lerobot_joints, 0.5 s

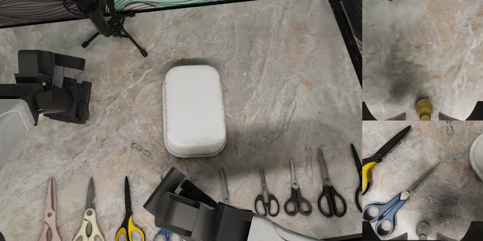R joints 64 92 57 -34 7 17, 145 -29 35, 27 26 -93, 72 -70 1, 46. L joints -7 116 86 -35 6 11, 434 236 31, 39 -16 -91, -35 -94 2, 52. Camera 139 6 735, 33 -5 -94, -14 -99 0
{"right_j1.pos": 64.0, "right_j2.pos": 92.0, "right_j3.pos": 56.6, "right_j4.pos": -33.7, "right_j5.pos": 7.4, "right_j6.pos": 16.7, "right_grip.pos": 63, "left_j1.pos": -7.4, "left_j2.pos": 116.5, "left_j3.pos": 86.0, "left_j4.pos": -35.4, "left_j5.pos": 6.4, "left_j6.pos": 11.2, "left_grip.pos": 70}

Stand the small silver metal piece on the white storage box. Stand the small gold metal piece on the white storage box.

{"right_j1.pos": 63.3, "right_j2.pos": 93.6, "right_j3.pos": 57.2, "right_j4.pos": -33.7, "right_j5.pos": 6.8, "right_j6.pos": 16.7, "right_grip.pos": 62, "left_j1.pos": -7.8, "left_j2.pos": 116.3, "left_j3.pos": 86.9, "left_j4.pos": -34.9, "left_j5.pos": 6.0, "left_j6.pos": 10.9, "left_grip.pos": 70}
